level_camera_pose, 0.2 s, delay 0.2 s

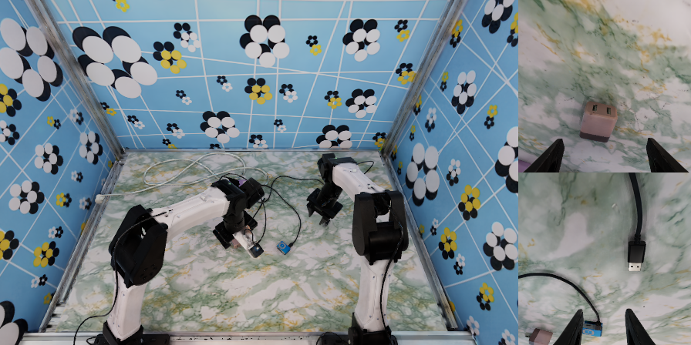R 188 835 501, -18 98 -7, 75 9 -66, 37. L -78 823 422, 0 100 4, -76 3 -65, 76. Camera 893, -1 77 64, 100 1 0
R547709375482598493575509434037 L480706356500600504424503435076

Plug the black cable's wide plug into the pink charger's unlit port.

R557712381496600494577500437038 L480702361494599515411502454076
